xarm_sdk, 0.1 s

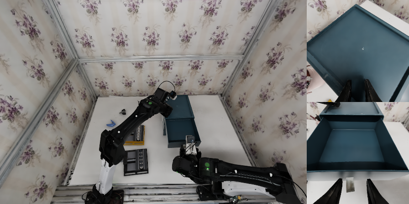R 189 -146 184, 86 -3 -51, -3 -100 1, 41. L 419 -78 227, 45 -52 -73, -76 -65 0, 20. Camera -114 34 904, 66 -2 -75, -5 -100 -2
right.set_servo_cartesian([189.3, -145.8, 184.3, 179.0, -59.5, -0.7])
right.set_gripper_position(393)
left.set_servo_cartesian([419.2, -78.1, 226.6, 179.8, -43.4, -49.0])
left.set_gripper_position(189)

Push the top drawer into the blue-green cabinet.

right.set_servo_cartesian([241.2, -141.0, 182.8, 179.5, -60.0, 0.7])
right.set_gripper_position(405)
left.set_servo_cartesian([409.0, -73.1, 198.8, 179.2, -40.4, -49.0])
left.set_gripper_position(191)
